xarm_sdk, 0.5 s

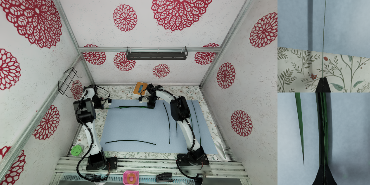R 436 -50 24, 2 25 -97, 98 -17 -2, 0. L 428 369 39, -2 -18 -98, -100 -7 3, 0. Camera -155 46 901, 66 -1 -75, -4 -100 -2
right.set_servo_cartesian([436.2, -49.6, 24.5, -178.6, -14.3, 79.7])
right.set_gripper_position(0)
left.set_servo_cartesian([427.6, 369.0, 39.0, 178.1, -10.5, -85.4])
left.set_gripper_position(2)

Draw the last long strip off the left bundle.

right.set_servo_cartesian([436.2, -49.7, 24.5, -178.6, -14.3, 79.7])
left.set_servo_cartesian([279.5, 346.3, 62.7, 180.5, -9.4, -85.5])
left.set_gripper_position(0)
